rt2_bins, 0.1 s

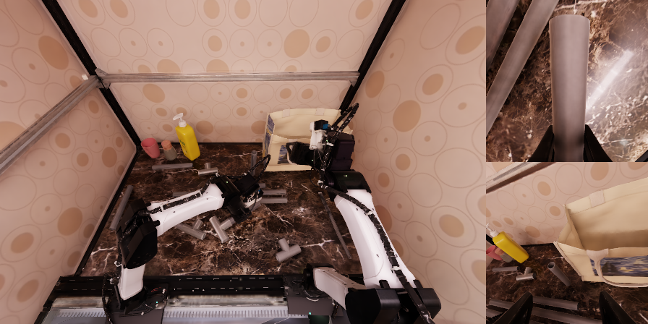R 388 -274 336, 89 27 -37, 14 -93 -33, 66. L 249 -65 92, 10 -19 -98, -86 -51 1, 26. Camera -55 -51 795, 64 -4 -77, -6 -100 1

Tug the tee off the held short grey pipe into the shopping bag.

0 120 136 123 136 126 127 77 129 132 129 128 129 141 255
